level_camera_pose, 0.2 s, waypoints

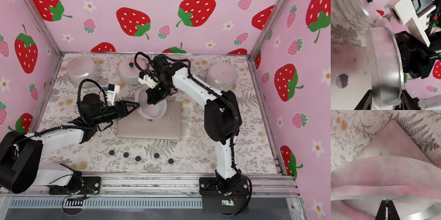R -56 761 481, -49 87 -3, 62 37 69, 5. L -115 728 436, 86 24 45, 39 -88 -27, 41. Camera 891, 1 87 50, 100 -2 0
R486690370451587497562537569005 L471682359586524545539412473041

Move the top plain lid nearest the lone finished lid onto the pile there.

R485692371451587497561537570003 L471682359586523545538412472030
